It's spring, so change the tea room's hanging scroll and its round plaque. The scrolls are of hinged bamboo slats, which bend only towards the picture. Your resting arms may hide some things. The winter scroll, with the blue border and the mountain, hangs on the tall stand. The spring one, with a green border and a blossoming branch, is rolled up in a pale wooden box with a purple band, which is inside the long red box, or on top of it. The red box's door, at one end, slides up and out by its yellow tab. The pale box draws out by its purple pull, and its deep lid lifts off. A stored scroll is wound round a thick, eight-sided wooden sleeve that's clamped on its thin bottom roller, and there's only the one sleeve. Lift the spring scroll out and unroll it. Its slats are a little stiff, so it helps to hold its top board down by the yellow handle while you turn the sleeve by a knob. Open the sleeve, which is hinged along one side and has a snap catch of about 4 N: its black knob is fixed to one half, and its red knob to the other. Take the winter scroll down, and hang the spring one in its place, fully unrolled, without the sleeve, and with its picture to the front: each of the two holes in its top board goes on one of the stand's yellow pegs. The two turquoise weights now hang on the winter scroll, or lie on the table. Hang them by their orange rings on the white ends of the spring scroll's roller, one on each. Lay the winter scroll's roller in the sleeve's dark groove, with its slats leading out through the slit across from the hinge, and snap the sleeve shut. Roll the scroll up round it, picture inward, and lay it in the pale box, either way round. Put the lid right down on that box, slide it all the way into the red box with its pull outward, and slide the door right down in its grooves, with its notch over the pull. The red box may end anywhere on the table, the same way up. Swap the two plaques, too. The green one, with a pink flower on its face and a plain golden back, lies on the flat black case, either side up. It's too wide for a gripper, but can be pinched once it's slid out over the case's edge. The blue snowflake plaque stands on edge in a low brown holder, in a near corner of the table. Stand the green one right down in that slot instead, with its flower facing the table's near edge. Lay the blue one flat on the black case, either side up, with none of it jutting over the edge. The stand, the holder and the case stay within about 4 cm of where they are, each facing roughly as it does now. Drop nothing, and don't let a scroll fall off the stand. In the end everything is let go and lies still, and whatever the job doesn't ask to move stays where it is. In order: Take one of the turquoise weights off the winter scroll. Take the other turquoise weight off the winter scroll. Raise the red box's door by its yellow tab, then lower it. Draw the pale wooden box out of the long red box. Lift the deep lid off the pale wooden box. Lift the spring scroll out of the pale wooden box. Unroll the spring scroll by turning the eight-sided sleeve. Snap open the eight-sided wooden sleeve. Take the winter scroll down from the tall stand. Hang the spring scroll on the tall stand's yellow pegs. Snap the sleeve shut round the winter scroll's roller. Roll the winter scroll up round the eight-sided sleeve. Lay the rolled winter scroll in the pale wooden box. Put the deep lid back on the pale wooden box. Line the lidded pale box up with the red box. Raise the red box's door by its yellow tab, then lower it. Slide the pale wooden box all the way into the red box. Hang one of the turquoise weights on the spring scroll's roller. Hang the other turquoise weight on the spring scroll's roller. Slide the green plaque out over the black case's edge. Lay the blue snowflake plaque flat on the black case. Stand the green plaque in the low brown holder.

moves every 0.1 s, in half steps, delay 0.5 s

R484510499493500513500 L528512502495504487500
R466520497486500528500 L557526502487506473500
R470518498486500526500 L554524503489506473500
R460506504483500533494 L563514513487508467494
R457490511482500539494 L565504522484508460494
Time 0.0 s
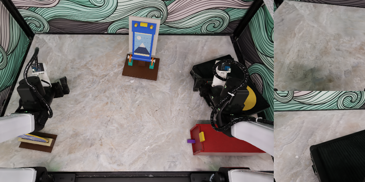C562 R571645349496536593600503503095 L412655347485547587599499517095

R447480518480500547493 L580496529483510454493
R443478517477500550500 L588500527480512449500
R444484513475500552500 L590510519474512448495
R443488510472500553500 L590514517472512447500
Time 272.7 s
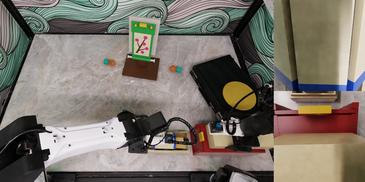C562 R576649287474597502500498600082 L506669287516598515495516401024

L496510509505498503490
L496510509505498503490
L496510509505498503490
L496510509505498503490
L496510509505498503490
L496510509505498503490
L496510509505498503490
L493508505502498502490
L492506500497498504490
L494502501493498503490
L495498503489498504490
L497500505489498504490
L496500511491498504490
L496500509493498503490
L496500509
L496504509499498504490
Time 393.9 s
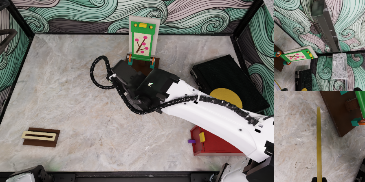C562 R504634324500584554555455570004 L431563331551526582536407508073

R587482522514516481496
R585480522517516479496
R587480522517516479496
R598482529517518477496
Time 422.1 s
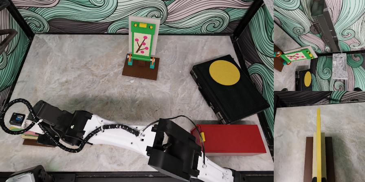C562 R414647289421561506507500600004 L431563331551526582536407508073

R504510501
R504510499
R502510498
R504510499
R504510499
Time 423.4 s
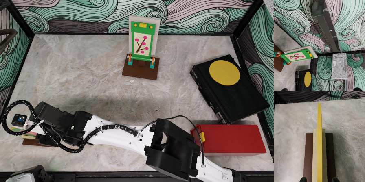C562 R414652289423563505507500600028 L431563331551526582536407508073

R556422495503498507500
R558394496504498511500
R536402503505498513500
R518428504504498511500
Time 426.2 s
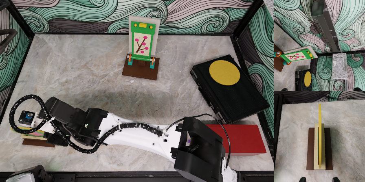C562 R425640288421561506507499600029 L431563331551526582536407508073

hold
hold
hold
hold
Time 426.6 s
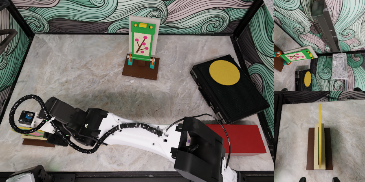C562 R425640288421561506507499600029 L431563331551526582536407508073

done
